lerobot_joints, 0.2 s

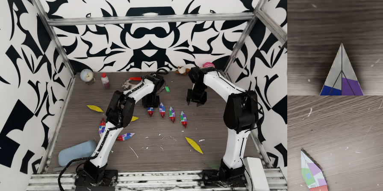R joints 15 118 99 -73 0 28, 378 -206 98, -2 0 -100, -22 -97 0, 48. L joints -33 140 120 -69 1 -35, 392 40 27, -1 0 -100, 3 -100 0, 32. Camera -148 70 882, 60 1 -80, 1 -100 -1
{"right_j1.pos": 15.3, "right_j2.pos": 117.8, "right_j3.pos": 99.0, "right_j4.pos": -73.3, "right_j5.pos": 0.4, "right_j6.pos": 27.9, "right_grip.pos": 50, "left_j1.pos": -33.2, "left_j2.pos": 140.2, "left_j3.pos": 120.2, "left_j4.pos": -68.5, "left_j5.pos": 0.6, "left_j6.pos": -35.3, "left_grip.pos": 34}

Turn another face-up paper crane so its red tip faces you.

{"right_j1.pos": 15.3, "right_j2.pos": 117.8, "right_j3.pos": 99.0, "right_j4.pos": -73.3, "right_j5.pos": 0.4, "right_j6.pos": 27.9, "right_grip.pos": 50, "left_j1.pos": -33.1, "left_j2.pos": 140.5, "left_j3.pos": 117.8, "left_j4.pos": -66.3, "left_j5.pos": 0.7, "left_j6.pos": -35.2, "left_grip.pos": 28}
